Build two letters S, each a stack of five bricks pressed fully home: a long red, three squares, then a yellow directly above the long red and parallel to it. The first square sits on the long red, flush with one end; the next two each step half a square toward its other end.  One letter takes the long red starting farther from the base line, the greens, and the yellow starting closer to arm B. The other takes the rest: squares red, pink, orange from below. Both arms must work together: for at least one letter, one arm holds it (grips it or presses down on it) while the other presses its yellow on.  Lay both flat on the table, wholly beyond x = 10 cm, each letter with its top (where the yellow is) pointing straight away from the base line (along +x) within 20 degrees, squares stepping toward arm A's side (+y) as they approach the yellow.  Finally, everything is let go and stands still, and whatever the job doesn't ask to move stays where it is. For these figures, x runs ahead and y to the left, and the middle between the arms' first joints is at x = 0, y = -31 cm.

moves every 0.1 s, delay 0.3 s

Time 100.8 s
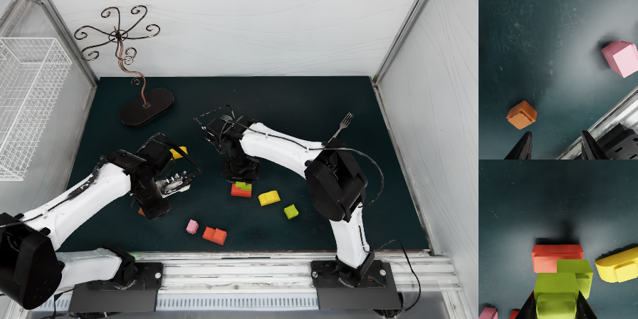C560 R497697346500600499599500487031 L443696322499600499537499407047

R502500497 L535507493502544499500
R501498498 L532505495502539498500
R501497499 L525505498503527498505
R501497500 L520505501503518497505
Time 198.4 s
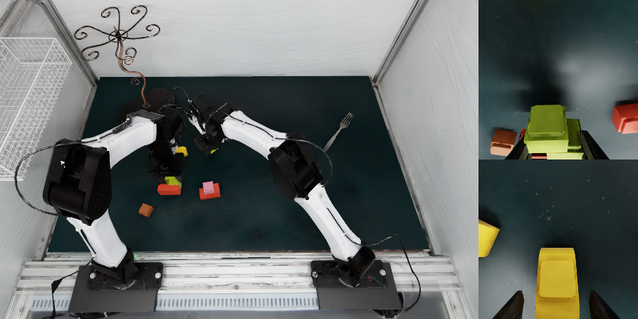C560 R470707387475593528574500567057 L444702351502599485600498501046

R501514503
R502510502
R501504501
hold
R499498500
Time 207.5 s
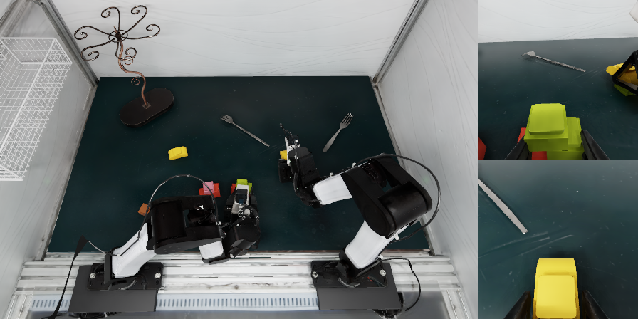C560 R536709372487562577599501517045 L500704345510514599599501490046

R499458500498496499500
R497444503497492499500
R497456503489480496508
R498478497481468492508
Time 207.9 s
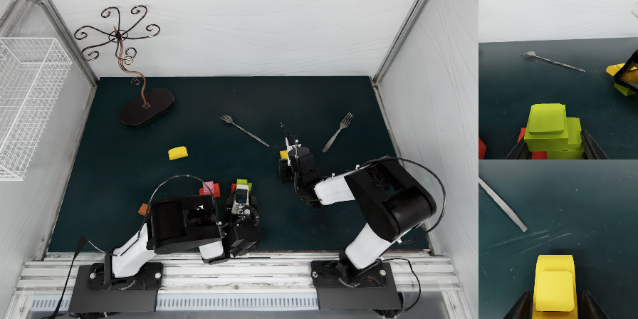C560 R536702372485562577598501518045 L500704345510514599599501490046

R499504489473457485511
R495515481470449482507
R491519476469444479510
R491516473471443478507
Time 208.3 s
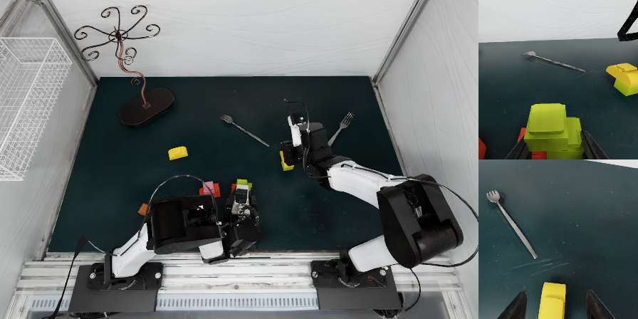C560 R538690379473571565592499540056 L500704345510514599599501490046

R494512470474442475510
R497509469476443474507
R501508468479444472510
R505507469482445470507
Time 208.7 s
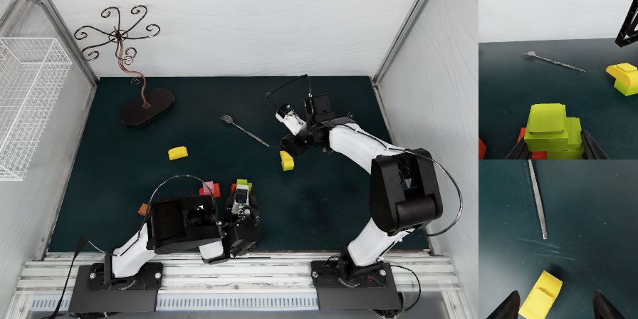C560 R536693381467588535566495575067 L500704345510514599599501490046

R507506468486449470508
R510504471489453471505
R512507475491463476505
R512511480493471480500
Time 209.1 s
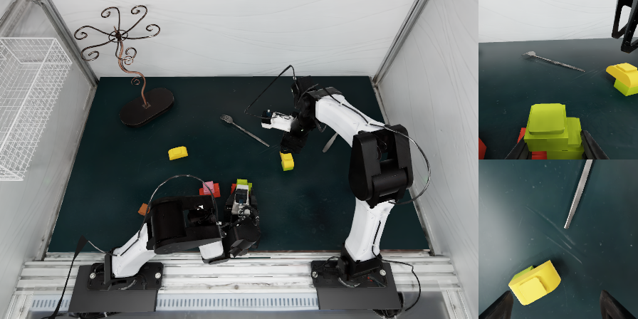C560 R534695380480597510520494598078 L500704345510514599599501490046

R509515482494481486500
R505517484494488491500
R504513485494493494500
R504510486494495495500
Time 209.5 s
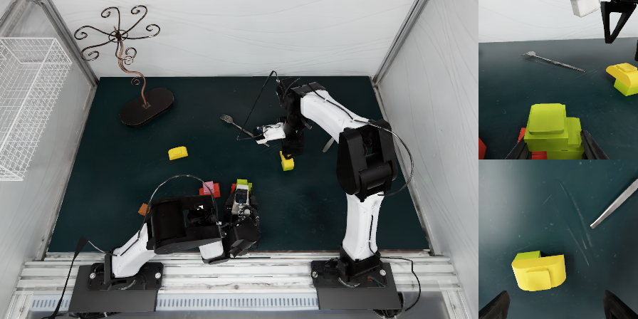C560 R535698377496600504490495599083 L500704345510514599599501490046

R504506487495496496500
R503504487495496496500
R503503486494496497500
R503502486494496497500
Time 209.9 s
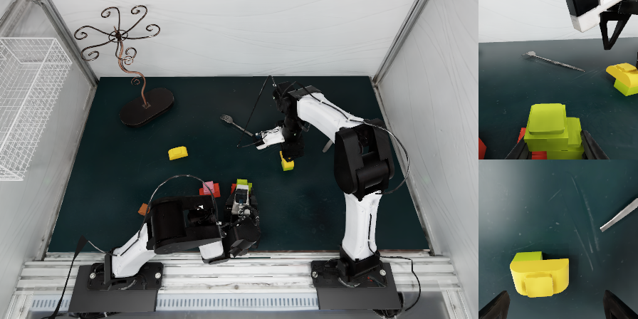C560 R535700377498600504487495599083 L500704345510514599599501490046

R503502487494497497500
R503502489495498497500
R502502492496499498500
R502501496
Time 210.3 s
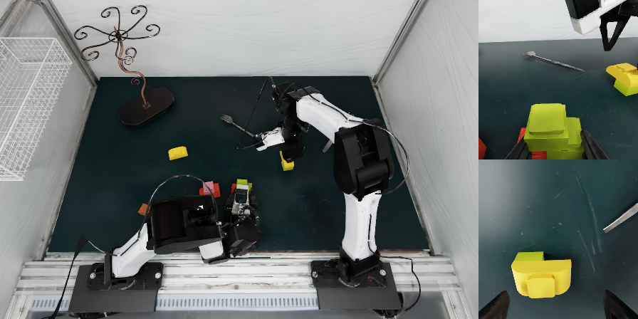C560 R535700375500600502484498599083 L500704345510514599599501490046

hold
hold
R500499502
R500499503
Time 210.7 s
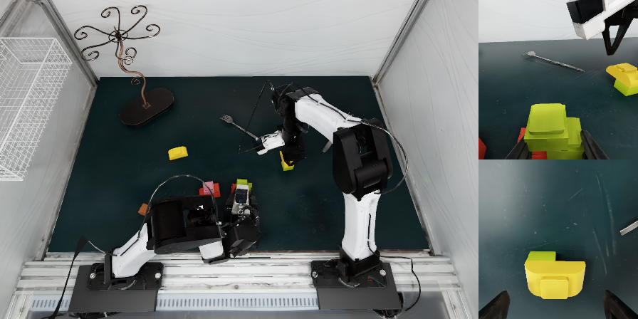C560 R536701373502600498483502598083 L500704345510514599599501490046

R500499503
R500499503
R499498502
R499498502
R499498502
R499498502
R502505502501501501500
R505512501501502501500
R505519500
R505524498
R503520499
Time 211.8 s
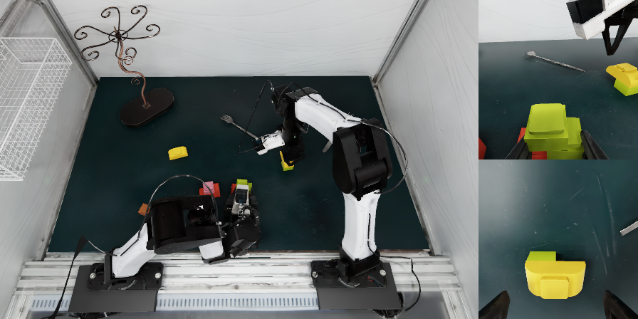C560 R536701374501600499483501598083 L500704345510514599599501490046

R501517500
R501512499
R502509498
R502507497
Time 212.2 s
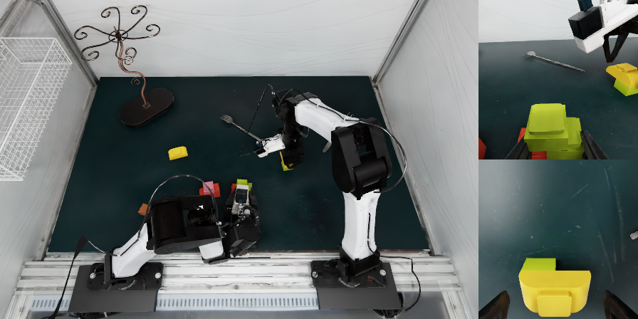C560 R537706374501600500483500599083 L500704345510514599599501490046

R502507497
R503507496
R502506497
R502503498
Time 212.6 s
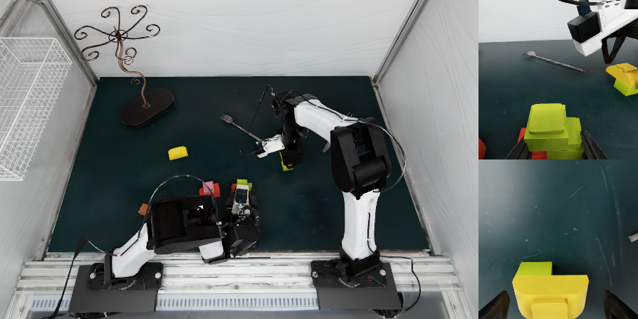C560 R536707374501600500483500599083 L500704345510514599599501490046

hold
hold
hold
hold
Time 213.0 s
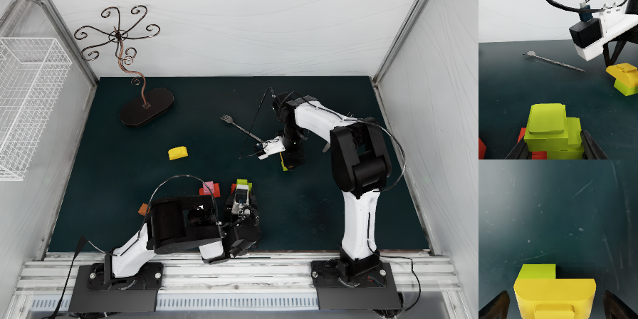C560 R537708373501600499484501599083 L500704345510514599599501490046

hold
R499499499500500500485
R499498499500500500485
R499499499500500500485
R498500499500500500493
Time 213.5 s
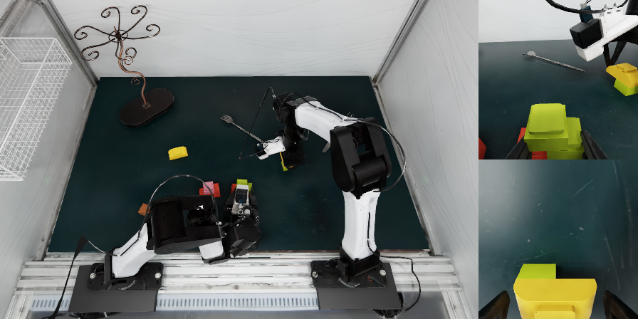C560 R537709373501600499484501599077 L500704345510514599599501490046

R498499499500500500460
R498498499500500500460
R498488500500500500460
R498477499500500500460
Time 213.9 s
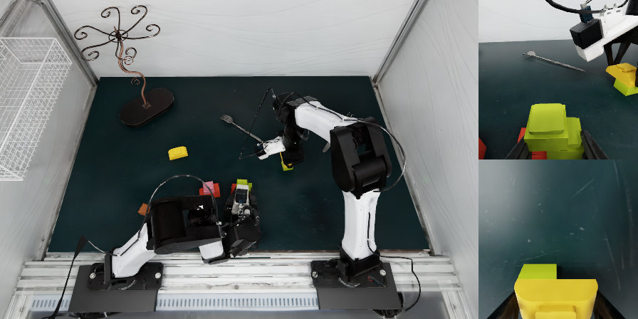C560 R537709373501600499484501599063 L500704345510514599599501490046

R493464496500507500460
R488453494501514500490
R478455487502528501490
R469460479503539501490
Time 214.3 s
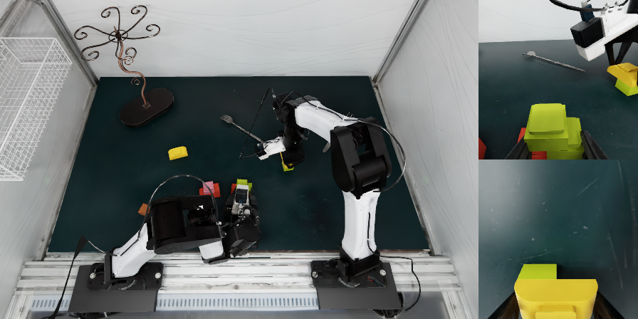C560 R538707372502600497485503599063 L500704345510514599599501490046

R464466473503548500490
R464471473502554500490
R466473474502558501490
R467472477503560501490
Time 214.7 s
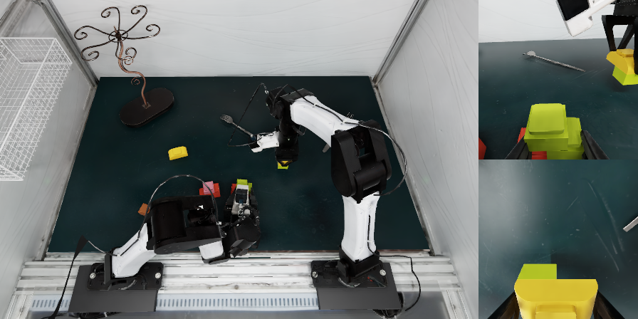C560 R528698366503600497520502598063 L500704345510514599599501490046

R465470478505560501490
R464468479505560501490
R463468479506560502490
R464469479506560502490
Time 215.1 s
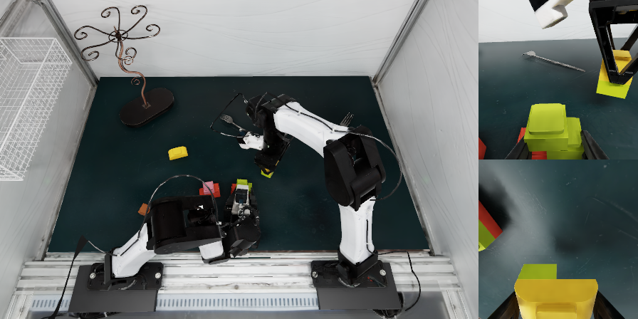C560 R519696359504600495562502579063 L500704345510514599599501490046

R468470480505557501490
R469470482505554502490
R475476486505546502490
R480484488504539501490
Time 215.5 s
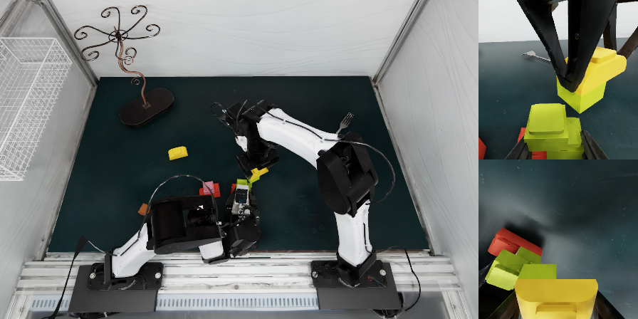C560 R506691350503600495595498531063 L500704345510514599599501490046

R487493492504527501490
R490498497504517501490
R493498501504510501490
R496498503504505501490
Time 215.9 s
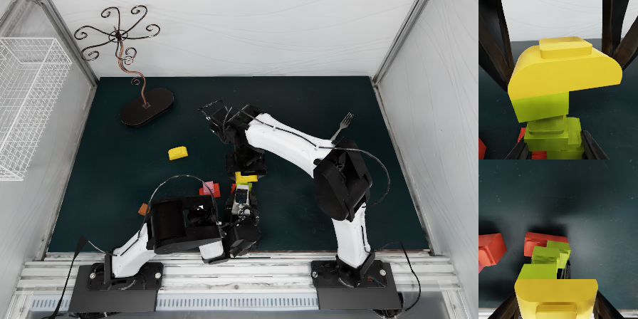C560 R500689345502600495600498497063 L500704345510514599599501490046

R497497503504503501490
R497496502504501500490
R497495502504501500490
R497495503504500501490
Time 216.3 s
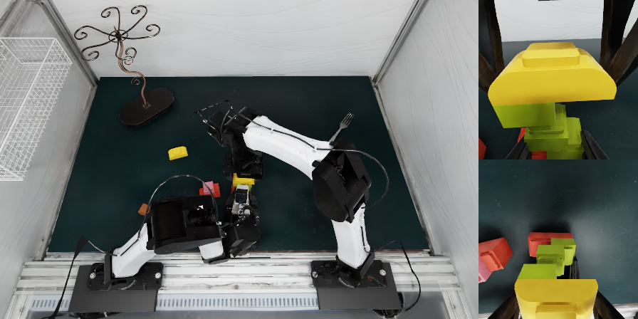C560 R499690345501600496600498491063 L500704345510514599599501490046

R498495504504500501490
R499495504503500500490
R500495503
R500495502
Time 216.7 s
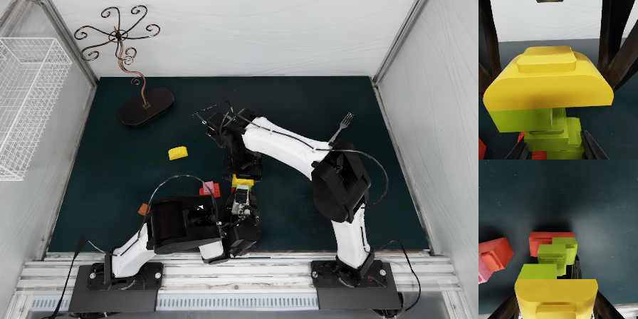C560 R498690345501600496600499491063 L500704345510514599599501490046

R500495502
R500495501
R499495501
R500495501
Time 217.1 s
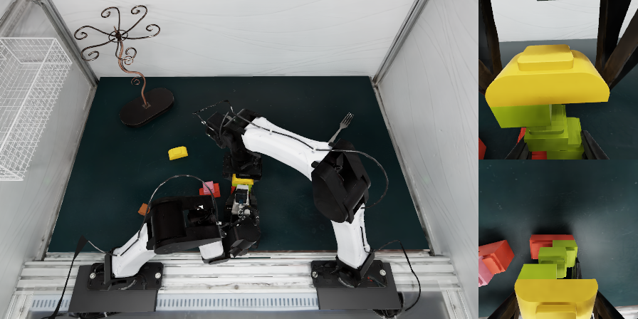C560 R499690346502600498600498490063 L500704345510514599599501490046

R500496500
hold
hold
hold
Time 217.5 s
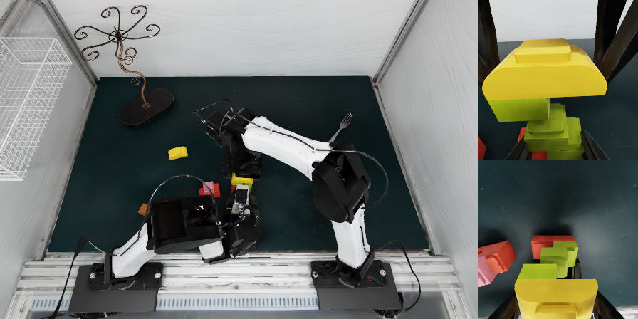C560 R498689346502600499600498490063 L500704345510514599599501490046

hold
hold
hold
hold
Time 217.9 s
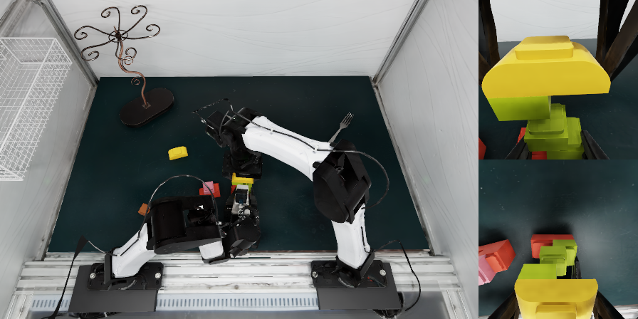C560 R498689346501600499600499490063 L500704345510514599599501490046

R499501499500501502490 L500500500500500498500
R499501499500502503490 L500501500500500497500
R499501499500502503490
R500504498
R500506498
R500507497
R500507497
R500506498
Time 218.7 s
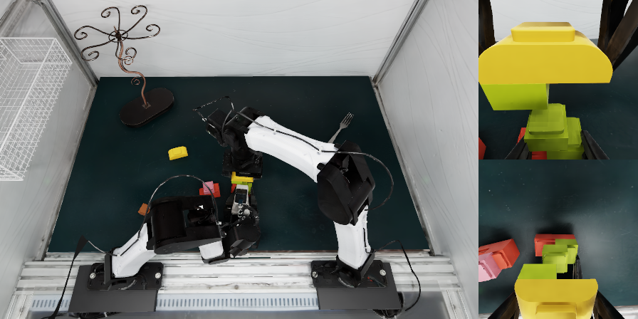C560 R498688346499600500599501490063 L500704345510514598599500490046

R499504499
hold
hold
hold
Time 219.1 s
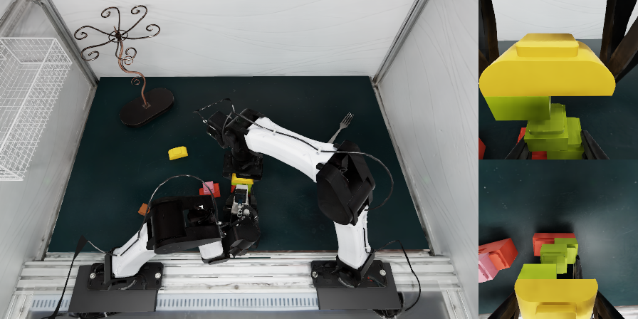C560 R498689345499600499599501489063 L500705345510514598599499490046

hold
hold
hold
R500504500
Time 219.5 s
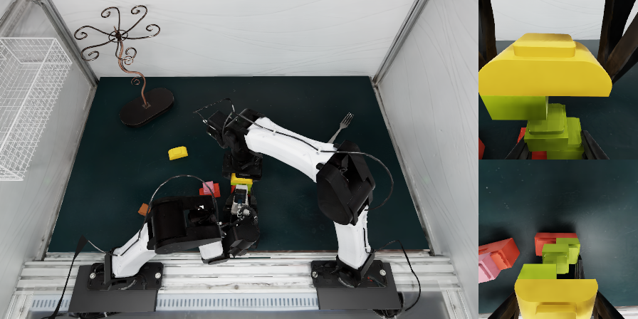C560 R498689345498600499599502489063 L500705345510514598599499490046

R499507500
R499509500
R500510500
R500508501
R500507501
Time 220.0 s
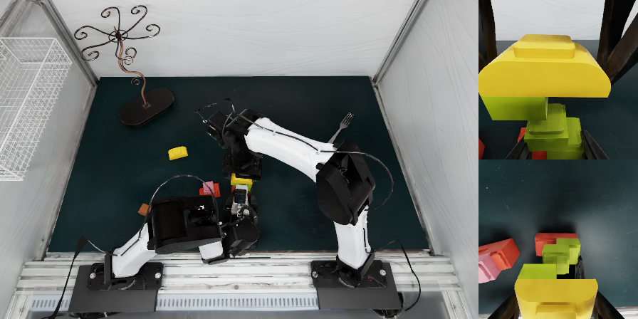C560 R498690345498600499599502489063 L500705345510514598599499490046

R499505501
R500505500
R500505500
R501505500
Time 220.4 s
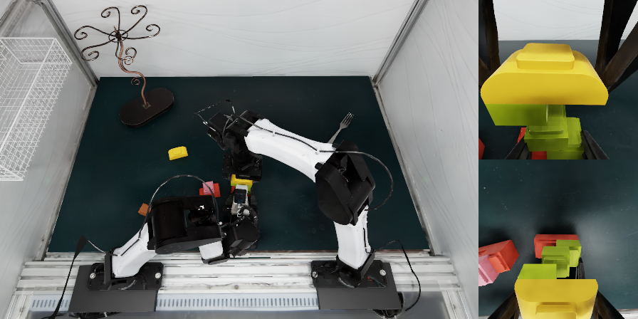C560 R498690345498600499599502489063 L500705345510514598599499490046

R501504500
R501504500
R500504500
R500504499
R500503500
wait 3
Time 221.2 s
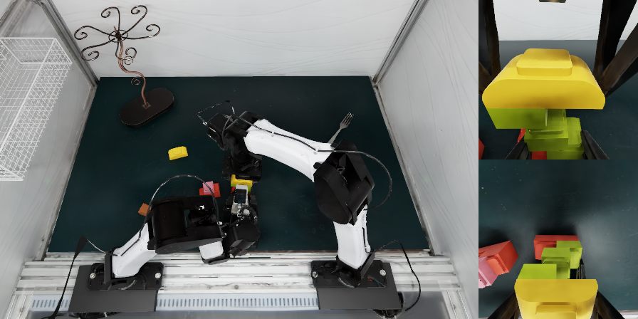C560 R498691345499600499599501489063 L500705345510514599599499490046

hold
R500501500
R500501500501501500490
R500502500
R501503500
R500502501
R500502501
R500502501
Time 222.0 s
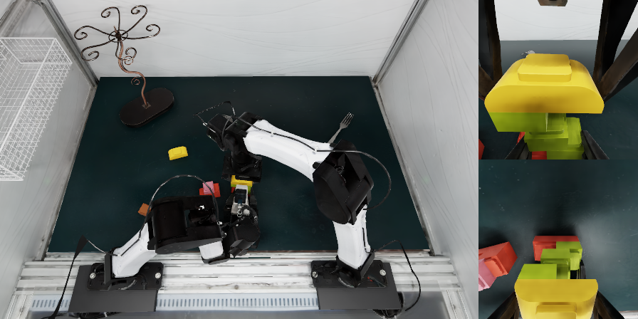C560 R498692345499600499599501488063 L500705345510514599599499490046

R500503501
R500503500
R500503501
R501502500
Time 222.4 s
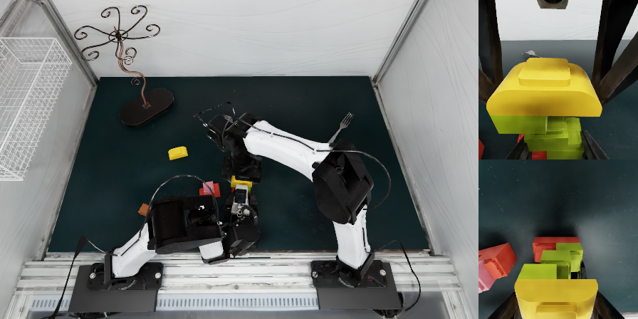C560 R498693345498600499599501488063 L500705345510514599599499490046

R501502500
R501502500
R501502500
R501502500
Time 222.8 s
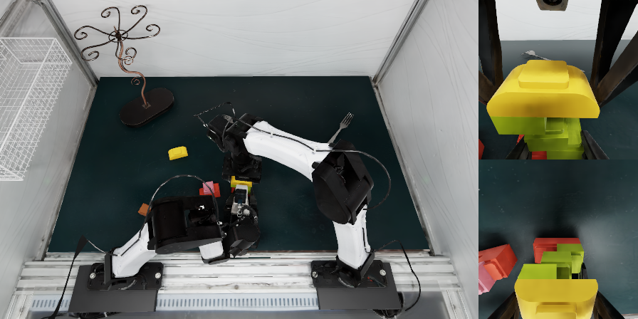C560 R498693346498600499599502488063 L500705345510514599599498490046

R501502500
R502501500
R502501500
R502501500
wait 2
R501499500
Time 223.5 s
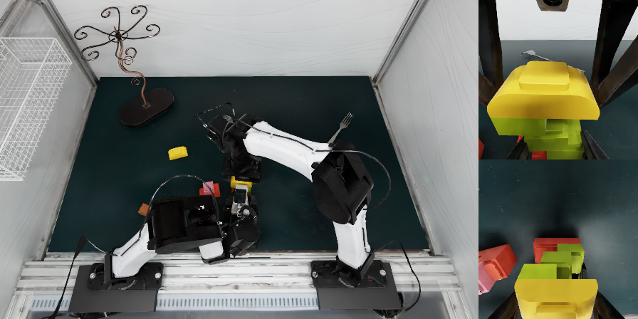C560 R498694345498600499599502488063 L500705345510514599599498490046

R501499500
hold
R501500500
R501508500
R501515500
R501515500
R501514500
R502506500
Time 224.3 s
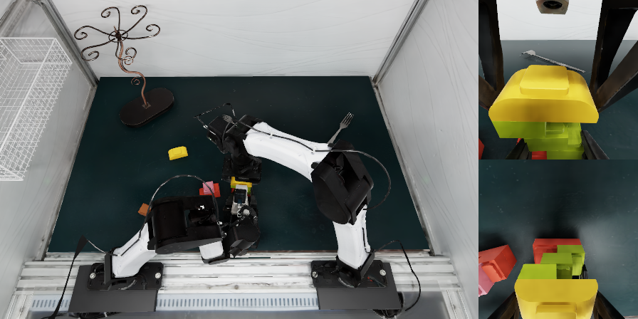C560 R498694345498600500599502488063 L500705345510514599599498490046

R502499499
R502499500
hold
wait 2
R501498500
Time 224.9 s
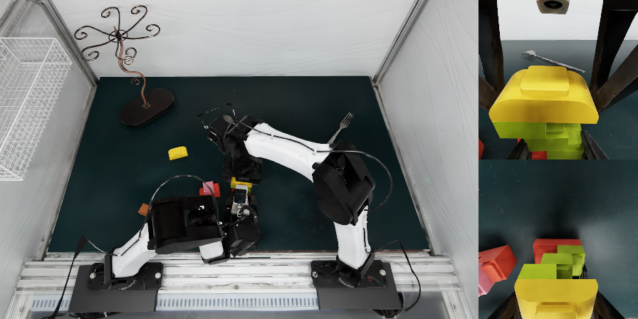C560 R498694345497600500599503488063 L500705345510514599599498490046

R501497500
R501496500
R500495500
R500495500
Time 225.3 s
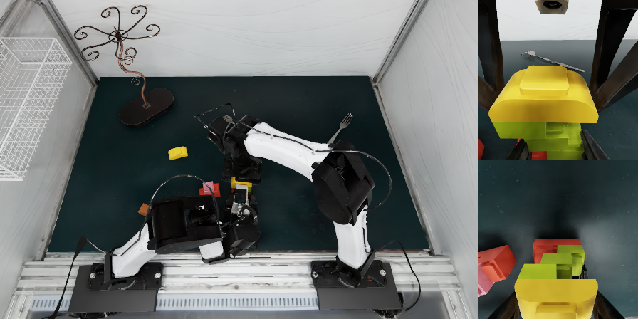C560 R498694345498600500599502488063 L500705345510514599599499490046

R500495500
R501495500
R501495500
R500495500
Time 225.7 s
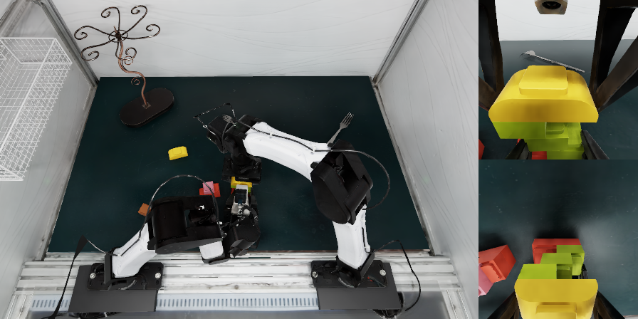C560 R498694345499600499599501488063 L500705345510514599599499490046

R500495500
R500495500
R500496500
R499496500
R498497500
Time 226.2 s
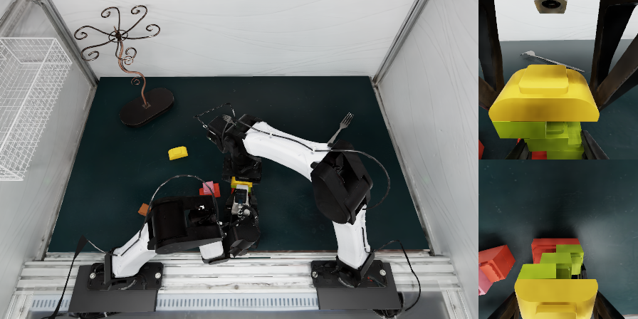C560 R498694345500600499599500488063 L500705345511514598599499489046

R498497500
R498497500
R498497501
R498498501
R498498500
R498498500
R498498500
R498498501
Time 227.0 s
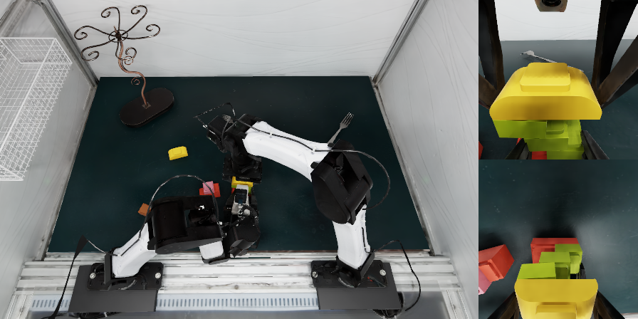C560 R498693345500600499599500488063 L500705345511514598599499489046

R498498500
R498498500 L499499500500500500514
R498498500
R498498501 L499498500500500500507
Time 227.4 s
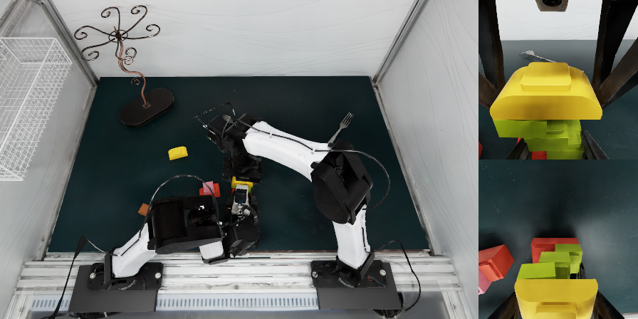C560 R498693345500600499599500488063 L500705345511514598599498489046

R497499501 L499492501501498498500
R497499501 L499491501501498498500
R497499501 L500491501502498498500
R498499501 L500491501502498497500
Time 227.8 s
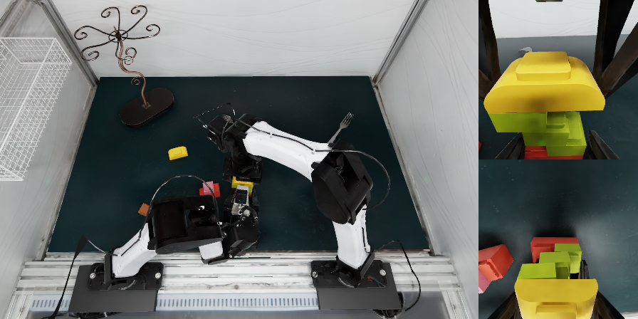C560 R499693345500600499599500488063 L500706345512516598599501487058

R498499501 L500491501502498497500
R498499501 L499491501502498497500
L500491501501498497500
L500492501501499497500
L500492501501499497500
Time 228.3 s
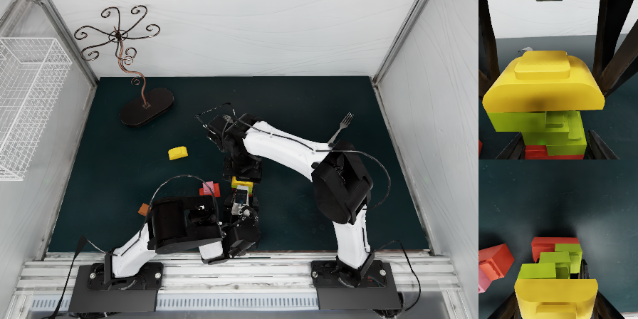C560 R498693345499600499599500488063 L500706345512516598599501488058

L501492501501499497500
L501492501501499497500
L501492501501499497500
R501502500 L501493501501499497500
